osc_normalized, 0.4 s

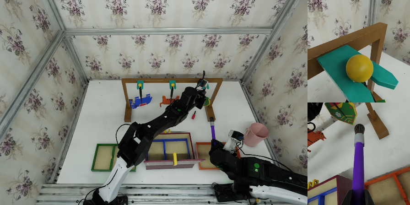R 190 -219 164, 88 -2 -48, -29 -83 -49, 15. L 445 -221 220, 63 -74 -22, -76 -65 0, 12. Camera -109 95 891, 61 -6 -79, -10 -99 0

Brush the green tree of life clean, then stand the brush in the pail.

[0.004, 0.027, -0.026, 0.024, -0.005, -0.039, 1.00, -0.010, 0.011, 0.001, 0.017, 0.017, 0.000, 1.00]
